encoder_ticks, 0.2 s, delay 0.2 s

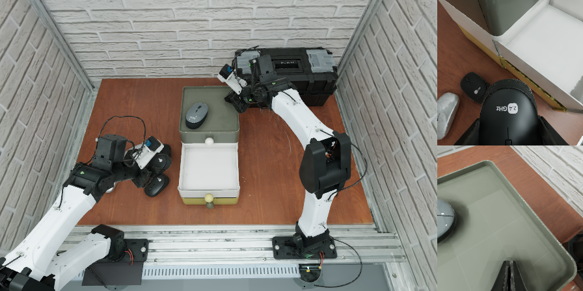R joints 20 108 98 -38 -26 -29, 455 -71 222, 43 62 -65, 84 -55 3, 0. L joints -19 52 42 -40 17 25, 229 173 167, 49 -48 -73, -75 -66 -6, 58. Camera -141 -39 908, 51 1 -86, -1 -100 -2
2271,3274,3168,1621,1748,1724,0,1837,2643,2530,1593,2246,2327,58

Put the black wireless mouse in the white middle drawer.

2278,3281,3160,1610,1737,1726,0,1540,2782,2689,1603,2038,2099,53
